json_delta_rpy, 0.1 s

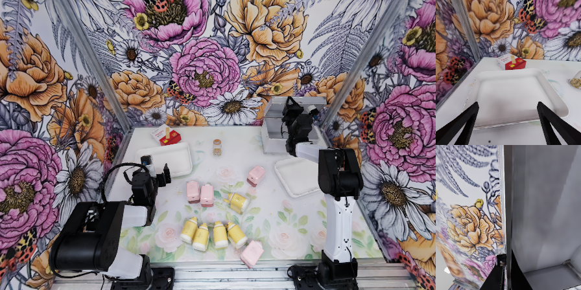R 655 -280 272, 96 -2 28, 28 -1 -96, 7. L 389 323 116, 95 11 -28, 11 -99 -1, 93. Camera -62 58 798, 65 -1 -76, -1 -100 0

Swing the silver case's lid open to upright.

{"right": {"position": {"x": 2.1, "y": -0.4, "z": -6.0}, "rotation": {"roll": -0.1, "pitch": 0.6, "yaw": -0.1}, "grip": 0.00}}
